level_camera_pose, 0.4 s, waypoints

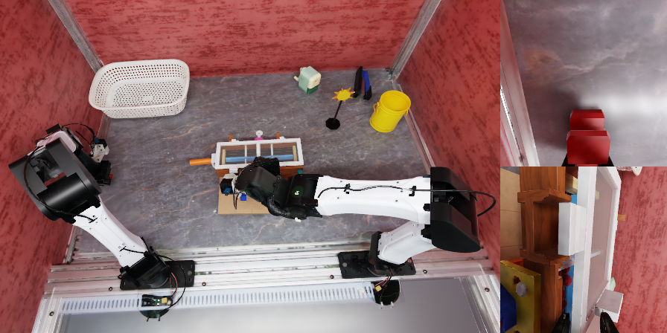R 10 660 378, -22 51 83, -11 -86 50, 21. L -493 814 405, 0 100 5, 100 0 2, 14. Camera 831, -2 87 49, 100 2 0
R502665344478551583489414550021 L377703351500600505600500502014

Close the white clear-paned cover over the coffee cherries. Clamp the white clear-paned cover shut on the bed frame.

R503663344477544587494410544021 L377703351500600505600500503000
